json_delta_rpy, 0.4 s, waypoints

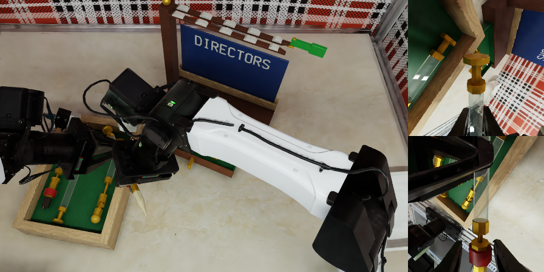R 221 114 160, -14 45 -88, 27 -84 -47, 36. L 298 158 133, 27 -75 -60, 48 -43 76, 14. Camera -6 0 755, 47 -4 -88, -2 -100 3

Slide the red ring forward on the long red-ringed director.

{"right": {"position": {"x": 0.6, "y": -0.1, "z": -2.0}, "rotation": {"roll": 0.0, "pitch": 0.3, "yaw": -0.4}, "grip": 0.26}, "left": {"position": {"x": 0.1, "y": 0.0, "z": 0.0}, "grip": 0.00}}
